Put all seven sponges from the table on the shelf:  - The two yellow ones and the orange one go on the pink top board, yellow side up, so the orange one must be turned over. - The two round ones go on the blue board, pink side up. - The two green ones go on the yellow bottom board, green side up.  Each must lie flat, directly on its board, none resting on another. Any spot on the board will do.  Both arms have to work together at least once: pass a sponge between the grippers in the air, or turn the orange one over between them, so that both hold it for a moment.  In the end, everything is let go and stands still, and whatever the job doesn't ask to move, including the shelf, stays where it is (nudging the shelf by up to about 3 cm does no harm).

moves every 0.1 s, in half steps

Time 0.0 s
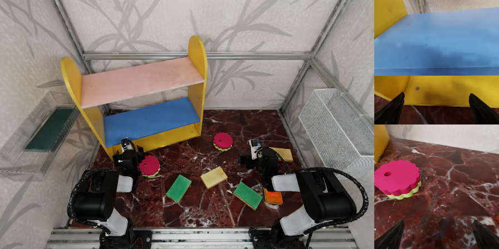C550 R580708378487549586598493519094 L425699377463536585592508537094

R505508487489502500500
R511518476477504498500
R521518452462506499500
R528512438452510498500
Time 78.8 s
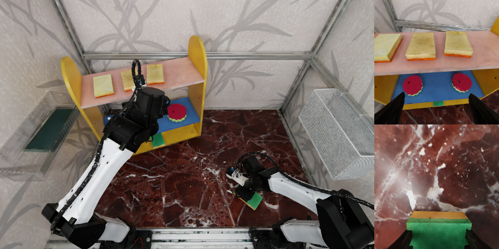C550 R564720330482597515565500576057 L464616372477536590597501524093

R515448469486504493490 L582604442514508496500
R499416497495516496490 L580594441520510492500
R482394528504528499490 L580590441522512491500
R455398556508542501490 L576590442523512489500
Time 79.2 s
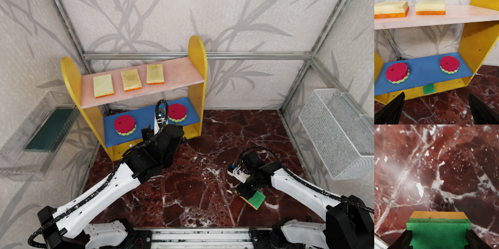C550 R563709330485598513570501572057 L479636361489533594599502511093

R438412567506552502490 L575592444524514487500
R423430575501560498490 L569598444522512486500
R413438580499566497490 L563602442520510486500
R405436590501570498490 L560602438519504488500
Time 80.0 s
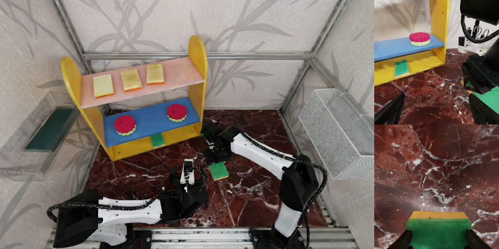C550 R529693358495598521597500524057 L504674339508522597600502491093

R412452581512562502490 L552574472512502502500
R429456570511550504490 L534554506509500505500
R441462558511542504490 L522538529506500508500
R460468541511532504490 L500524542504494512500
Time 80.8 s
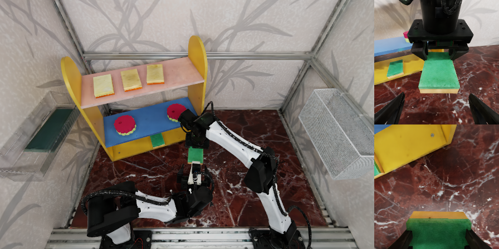C550 R511688373496596529600505495056 L509682344505517598600506494093

R502482507506504500490 L505520498497502508500
R502482507506504500490 L503522497497502509500
R502482507506504500490 L503520497497502509500
R500482506506502500490 L501518498497502508500
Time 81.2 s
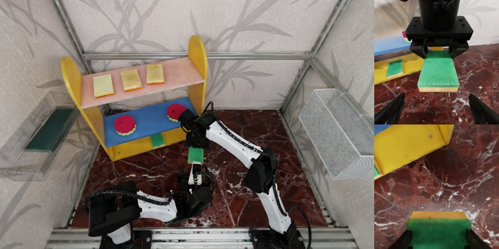C550 R512687373497596529600505494056 L509683344505518598600507494093

R498484506 L501512498498502506500
R499488504 L498510499
R499494502 L498508499
L498506499
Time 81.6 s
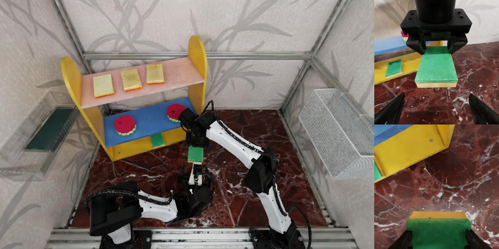C550 R511686374497595531600505493056 L509684344506519598599508493093

L496504499
L496504499
L496504499
hold
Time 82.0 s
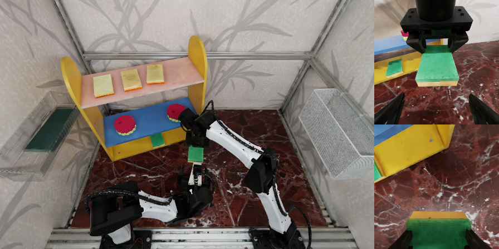C550 R512686374498595531600505493056 L509684344505519598599509493093

hold
hold
L504494514501500498500
L506490530504502495500
L509488539504502495500
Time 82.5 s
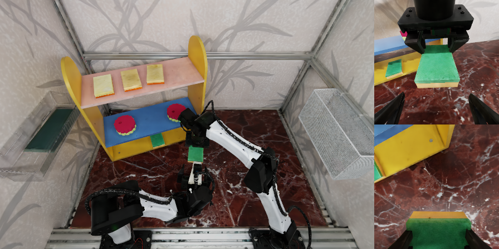C550 R512686374498595531600505493056 L509685346505519598599510493093

L512484544505502493500
L514480539503502492500
L518476534503502491500
L517474529504502489500
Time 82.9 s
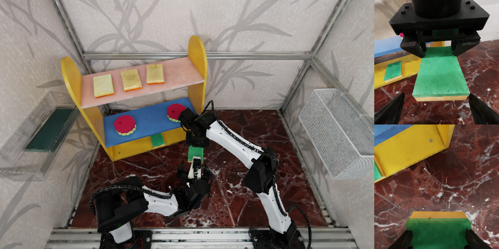C550 R512686374498595531600505493056 L508685352505520598599511493093

L514478526505500491500
L512480519505500491500
L514478514505500491500
L514476509504500489500
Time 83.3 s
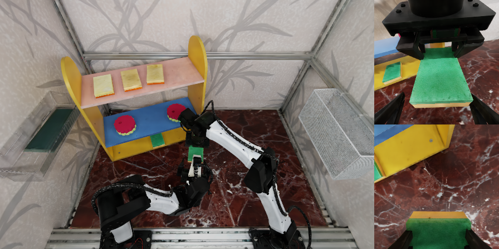C550 R512686374498595531600505493056 L509686353505520598599512493093

L514476509504500489500
L512478508504500489500
L510478508504500489500
L508482507503500491460
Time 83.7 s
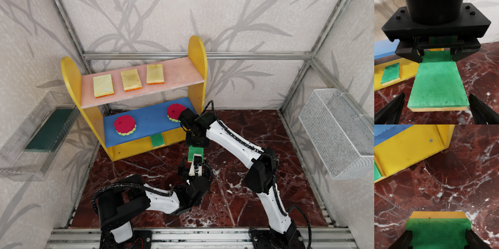C550 R512686374498595531600505493056 L510684354505519598599510493085

L506486506503500492460
L503492503501500496470
L501494503501498496489
L499494502501498496490
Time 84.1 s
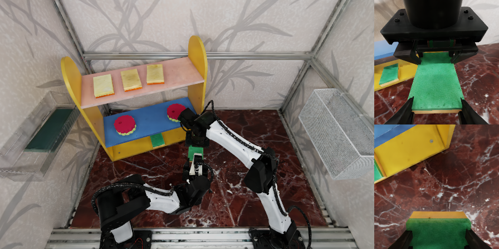C550 R511685374497595532600505493056 L510683354506518598599509492056

L499494502501500496490
L499494502
L499494502
L499496502
L501496503
L501496503
L502496501
L502496501
R501502496 L500496500
R501502496 L500496500
R501502496 L500496500
R501502496
R501502496
R501502496
R501502496
R501502496
R499504496
R499504496
R499504496
R499504496
R501504496
R501504496
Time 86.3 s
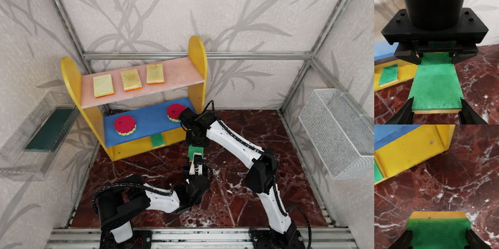C550 R511685374497595532600505493056 L510683355506518598599508492056

R501502498
hold
R501502498498500499538
R498502499498500499538
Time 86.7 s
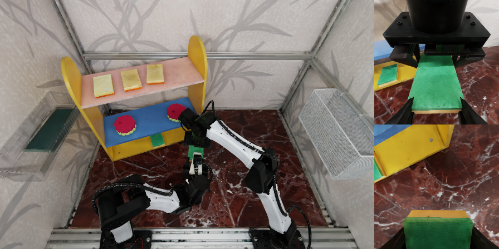C550 R512686373497595530600505493081 L510682355507517598600505493056

R499502502500500500524
R495498509 L499512497496500511490
R493498513 L497514497496500511490
R494498511 L497512497496500511490
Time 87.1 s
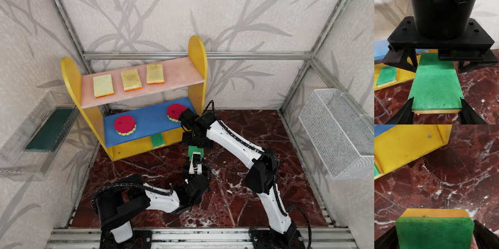C550 R512686372498596529600504493093 L510682355507516598600503493056

R498490506504500499500 L496514488496498511490
R503482499503502499500 L495516479497498508490
R508468488499502496500 L489518464501496504490
R514458479498502493500 L486522450501494503490
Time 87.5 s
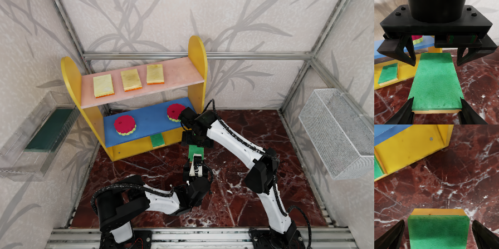C550 R512682372496595530600506494093 L511683352507517598600506492056

R506448489503500499500 L482532455499492502490
R501450504507498505500 L482534466499490497490
R515466522510496508500 L478542507496484499490
R531480532512494508500 L473554539492480504490
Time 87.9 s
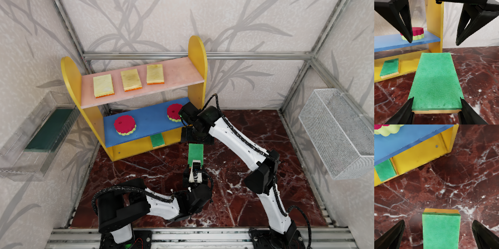C550 R511676372493594533600508496093 L510686348505517598600503495056

R566486542512494508500 L472570579489472507490
R593472554517496512500 L470572608489468507490
R607466559518498515500 L473572624488468504490
R608472555518498515500 L474576629486470504490
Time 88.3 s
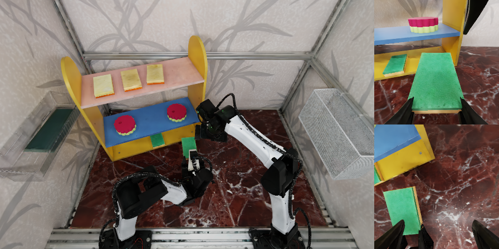C550 R528677378492593535599510496093 L504694367485521597599503514056

R590482544514498514500 L476576629487472502490
R577492535511496510500 L476576627489474502490
R559494525510498508500 L480570618491482501490
R550494515508500507500 L482564610494488500490
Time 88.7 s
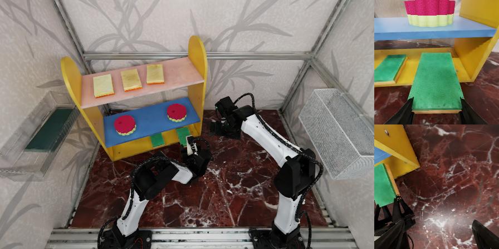C550 R542678382491593537599512494093 L500701389471524593595501530056

R528488510506500506500 L481560589493494502490
R513482507508498507500 L482558574492498504490
R502482507509498505500 L485556554492502506490
R501482504507498505500 L486552546494502506490
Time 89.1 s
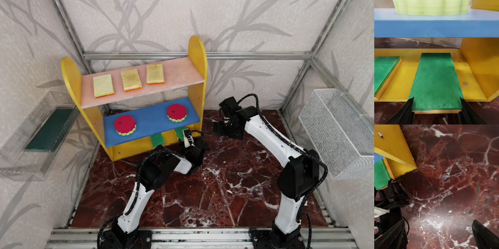C550 R544679383490592537599513495093 L496707401467526591594500534056

R503482503505500504500 L490546535494502506490
R503482503505500504500 L493540532496502505490
R503484503505500504500 L496534524
R503488503 L495534521
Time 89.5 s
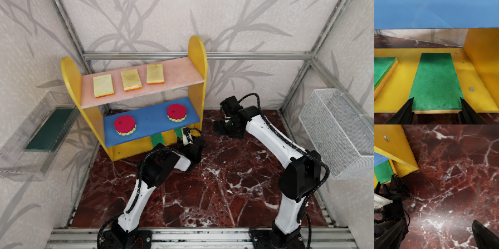C550 R544677383489591539599514496093 L494709406467526591594501534056

R503494503 L497532514
L499530508
R501508498 L502526505
R501508498 L503524503
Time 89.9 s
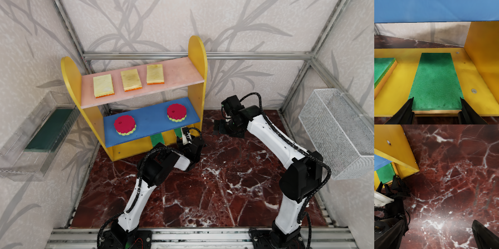C550 R545676384488591540599515496093 L493710407467526591594502534056

R500506500 L503526503
L503526503
L502522501
L500512500
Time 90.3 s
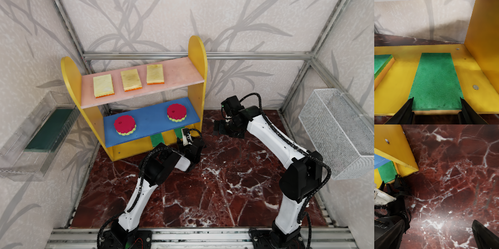C550 R545676383489591540599514495093 L494713407467527591594503533056

hold
hold
hold
hold
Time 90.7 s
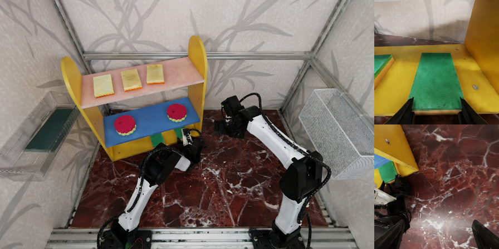C550 R545676383489591540599514495093 L494713407468527591594503533056

hold
L500502500500500500531
L500502500500500500531
L498502499500500500521
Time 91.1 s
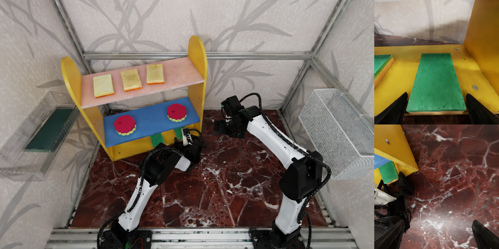C550 R545676383489591540599514495093 L494713407468527591594503533085

hold
L501500492
L503498484497498501500
L504494470
L505490457497496501500
L508482435496494505500
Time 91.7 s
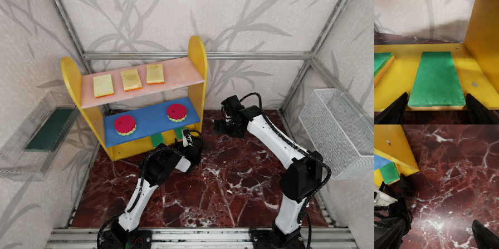C550 R545676384488591540599515496093 L494713405467527591594503533085

L511472421494494506500
L515454422496496505509
L512434430501494503509
L508426448505494498505
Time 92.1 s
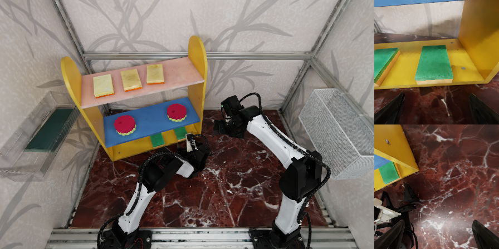C550 R545676384488591540599515495093 L499709395469529591595505531093

L505432457505494498500
L496454469504494499500
L489472477502494501500
L484482479501494503500
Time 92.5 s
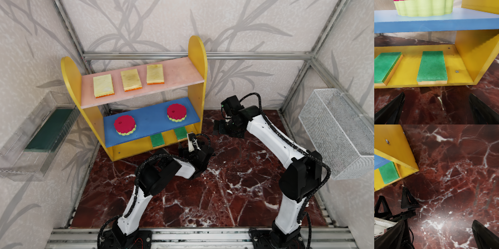C550 R545676384488591540599515495093 L501705392469527591595503531093

L485482482
L486480485
L488478485
L491478488
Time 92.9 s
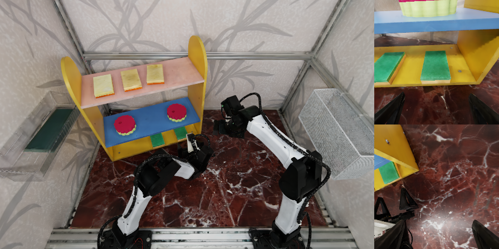C550 R545676384488591540599514495093 L500704391468527591594503533093

L494484492
L498494495
L497504497
L498506499
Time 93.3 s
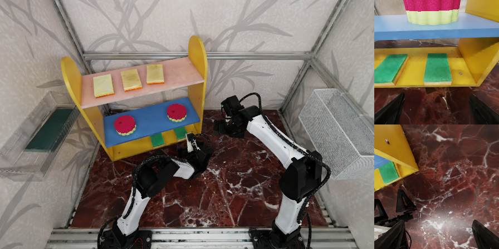C550 R545676384489591540599514495093 L499702390467526591594503534093

L500504500
hold
hold
hold
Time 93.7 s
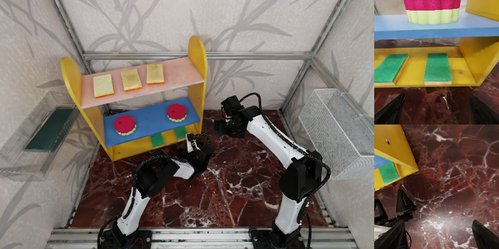C550 R545676384489591540599514495093 L499702390467526591594503534093

hold
hold
hold
hold
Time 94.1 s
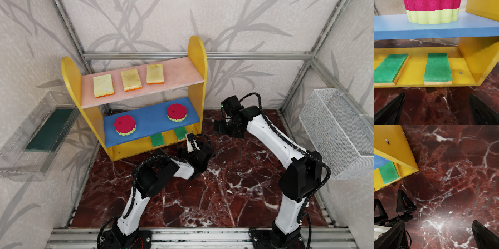C550 R545676384489591540599514495093 L499702390467526591594503534093

hold
hold
hold
hold
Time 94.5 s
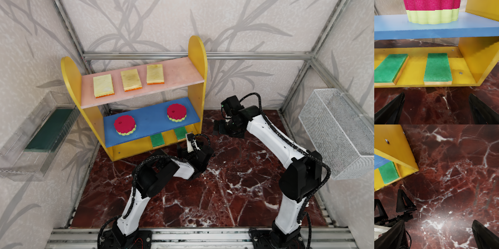C550 R545676384489591540599514495093 L499702390467526591594503534093

done
